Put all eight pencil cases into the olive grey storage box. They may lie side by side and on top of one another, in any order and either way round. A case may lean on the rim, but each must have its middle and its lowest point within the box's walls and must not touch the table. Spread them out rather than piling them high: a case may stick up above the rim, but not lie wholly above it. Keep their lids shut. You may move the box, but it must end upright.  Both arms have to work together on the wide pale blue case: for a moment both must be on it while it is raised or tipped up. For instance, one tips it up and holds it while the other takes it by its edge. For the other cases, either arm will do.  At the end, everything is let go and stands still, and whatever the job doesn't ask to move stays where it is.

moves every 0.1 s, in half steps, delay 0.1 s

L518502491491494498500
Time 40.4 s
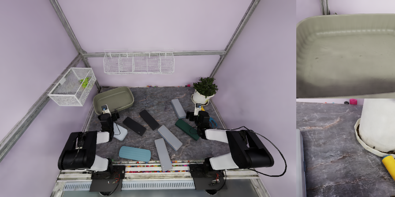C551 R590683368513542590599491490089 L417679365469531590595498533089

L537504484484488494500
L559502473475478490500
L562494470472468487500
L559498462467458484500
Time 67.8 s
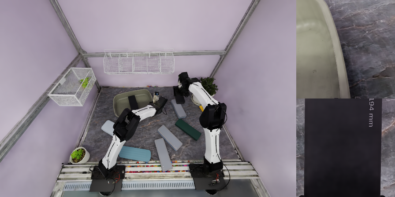C551 R563672401500592539600499502068 L511688390489560579599515502012

L569518431490512502490
L572518432490512502490
L561518441490510502490
L564518445492510502490
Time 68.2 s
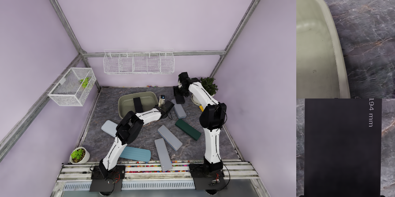C551 R563672401500592539600499502068 L522688382494562578599515495012

L567516446493508504490
L560516452495506503490
L563516447495508503490
L564516445497508505490
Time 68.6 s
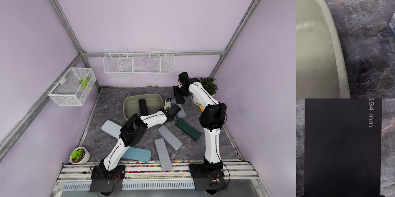C551 R563672401500592539600499502068 L534688374500563578598515489012

L545516458497506505490
L537516466497504505490
L530516470497502505490
L517516479497500505535
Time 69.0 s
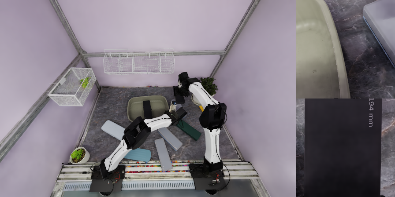C551 R563672401500592539600499502068 L541688369502563578598515486015

L510516483497500505535
L503516487497500505526
L495508495
L494504500
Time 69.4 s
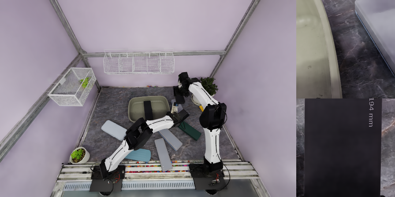C551 R563672401500592539600499502068 L543690367503563577598515485045

L494504500
L494504500
L494474500
L496444499
L498424500
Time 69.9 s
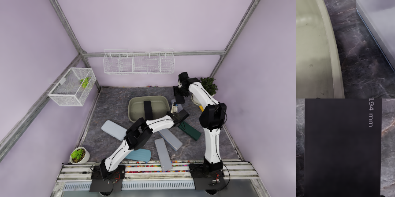C551 R563672401500592539600499502068 L542688367501565576597517485045

L493406496
L486398485
L481404480
L469404460499494494500
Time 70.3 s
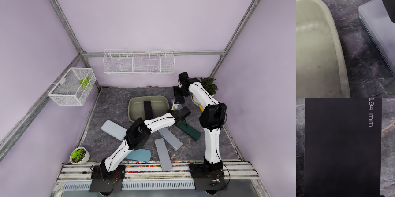C551 R563672401500592539600499502068 L540682365498567574597520485045

L459406444498490490500
L450416432495486489500
L439440423494486491540
L435460422490484492540
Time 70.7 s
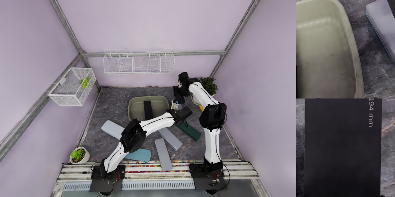C551 R563672401500592539600499502068 L534674356496570572598516489074

L432472420490484492525
L447472439492486492505
R488500493 L449472437494486491500
R476500487 L448470433493486489500
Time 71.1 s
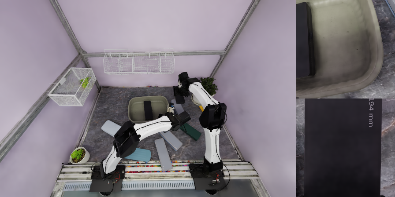C551 R563672401500592539600499502068 L528673347492573568599515495088

R470500481 L441474420489486490500
R471492483 L451470436492488492500
R455482476 L464470433491488490500
R445470471507504502490 L472476422491486490500
